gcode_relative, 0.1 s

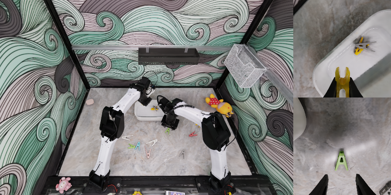R 319 -82 50, -2 -2 -100, -42 -91 2, 45. L 493 74 111, 37 -17 -91, -65 -75 -12, 19. Camera -118 74 872, 65 -1 -76, 0 -100 1

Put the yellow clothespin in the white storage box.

T1 G91 G1 X3.9 Y2.4 Z-11.6 A0.7 B-0.9 C-0.4 S45.7
T2 G91 G1 X6.2 Y-3.0 Z-7.9 A-0.7 B-1.6 C0.0 S0.0
